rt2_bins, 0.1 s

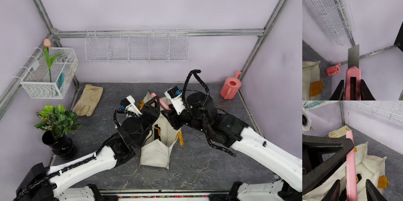R 277 -10 327, 65 60 -47, 67 -74 -1, 40. L 309 35 349, 91 -40 10, -22 -26 94, 25. Camera -115 59 866, 63 -1 -77, -1 -100 0

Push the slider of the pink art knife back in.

0 129 129 128 128 128 128 146 128 128 128 128 128 128 255
